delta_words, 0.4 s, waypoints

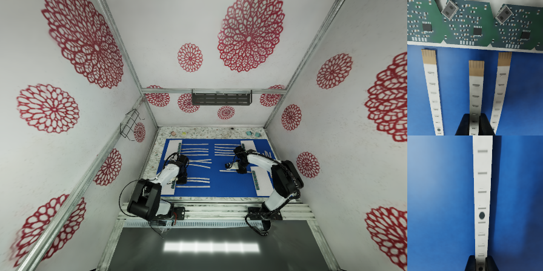R 271 857 370, -1 100 1, 5 -1 100, 8. L -144 853 296, 8 100 1, -7 0 100, 9. Camera 881, 0 76 65, 100 0 0

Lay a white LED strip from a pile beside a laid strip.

R right 0 tipaway 0 close 3 L right 1 down 3 near 5 cw 1 tipright 2 close 5
